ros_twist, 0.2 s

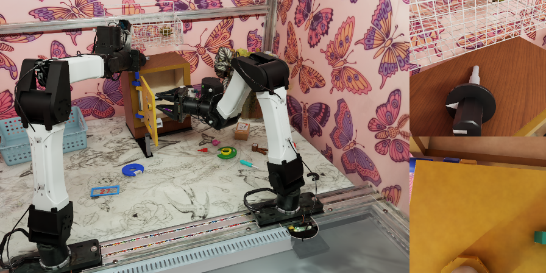R 416 -40 200, 52 86 6, 9 1 -100, 42. L 499 18 326, 84 -48 -24, -50 -87 0, 20. Camera -685 148 715, 82 -26 -51, -30 -95 0

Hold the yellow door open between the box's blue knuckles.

right_twist: {linear: {x: -0.010, y: -0.017, z: -0.003}, angular: {x: 0.03, y: 0.02, z: 0.04}}
right_gripper: {position: 0.043}
left_twist: {linear: {x: 0.003, y: -0.005, z: 0.029}, angular: {x: 0.16, y: 0.27, z: 0.00}}
left_gripper: {position: 0.017}
